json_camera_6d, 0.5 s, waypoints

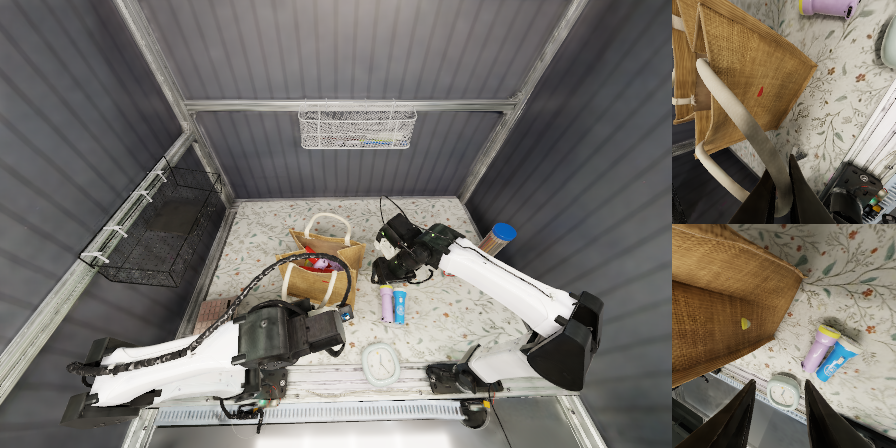R 134 163 655, -33 54 77, 92 1 38, 46. L -70 227 565, 8 8 99, 27 96 -10, 10. Camera 796, 0 -63 -78
{"right": {"position": [0.134, 0.163, 0.655], "rotation": [-0.202, -0.841, 0.503, 0.923, 0.008, 0.384], "gripper": 0.046}, "left": {"position": [-0.070, 0.227, 0.565], "rotation": [0.960, -0.275, -0.059, 0.269, 0.958, -0.100], "gripper": 0.010}}

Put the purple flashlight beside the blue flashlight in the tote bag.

{"right": {"position": [0.171, 0.255, 0.747], "rotation": [0.093, -0.765, 0.638, 0.996, 0.066, -0.066], "gripper": 0.046}, "left": {"position": [-0.068, 0.225, 0.565], "rotation": [0.958, -0.278, -0.067, 0.272, 0.958, -0.090], "gripper": 0.000}}
